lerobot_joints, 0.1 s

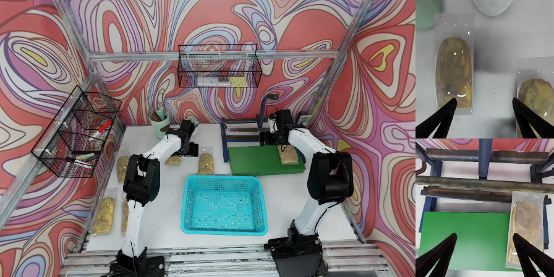R joints -3 100 76 -34 -2 0, 444 -329 139, 54 -2 -84, -6 -100 -2, 92. L joints -27 129 107 -46 -8 -16, 478 95 69, 38 -2 -93, -14 -99 -3, 92. Camera -142 52 880, 65 -8 -75, -13 -99 -1
{"right_j1.pos": -3.2, "right_j2.pos": 99.7, "right_j3.pos": 76.3, "right_j4.pos": -34.0, "right_j5.pos": -1.8, "right_j6.pos": 0.1, "right_grip.pos": 99, "left_j1.pos": -26.9, "left_j2.pos": 128.6, "left_j3.pos": 106.6, "left_j4.pos": -46.5, "left_j5.pos": -8.4, "left_j6.pos": -15.8, "left_grip.pos": 100}

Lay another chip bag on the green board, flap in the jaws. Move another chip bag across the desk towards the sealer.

{"right_j1.pos": 1.2, "right_j2.pos": 101.4, "right_j3.pos": 78.7, "right_j4.pos": -38.0, "right_j5.pos": 2.7, "right_j6.pos": 5.7, "right_grip.pos": 100, "left_j1.pos": -22.4, "left_j2.pos": 125.3, "left_j3.pos": 102.8, "left_j4.pos": -40.3, "left_j5.pos": -5.3, "left_j6.pos": -9.3, "left_grip.pos": 100}
